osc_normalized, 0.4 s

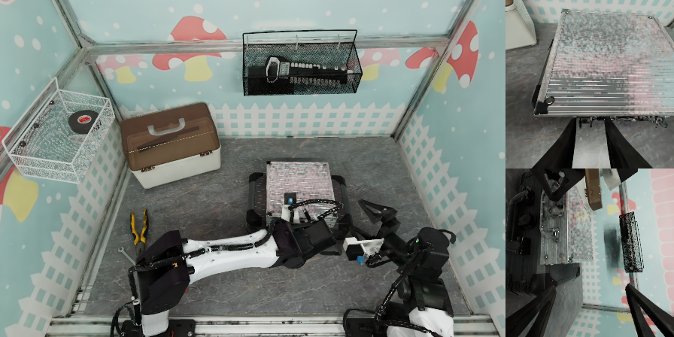R 241 -241 207, 83 52 -19, 25 -5 97, 91. L 252 -55 147, 75 -4 -66, -3 -100 3, 35. Camera -126 41 883, 62 0 -78, 0 -100 -1

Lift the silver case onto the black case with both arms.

[-0.003, 0.003, -0.004, -0.001, 0.002, 0.004, -1.00, -0.125, 0.008, 0.128, 0.001, -0.003, -0.014, 0.22]
